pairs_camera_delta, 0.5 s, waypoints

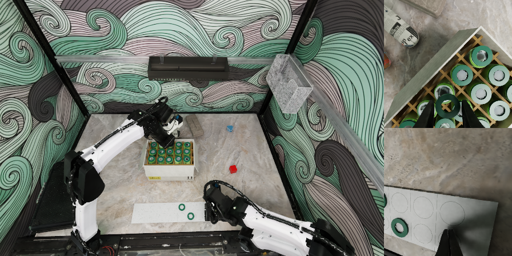R 75 369 802, -33 41 85, 94 12 31, 0. L -104 65 833, 26 38 89, 72 54 -44, 30. Camera 865, 2 -65 -76

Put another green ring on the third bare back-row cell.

R: position x=+19 y=+23 z=+2 rotation rx=-4.4 ry=+3.3 rz=-3.4 | L: position x=+1 y=+5 z=+19 rotation rx=-1.2 ry=-1.1 rz=+0.0 grip=-2
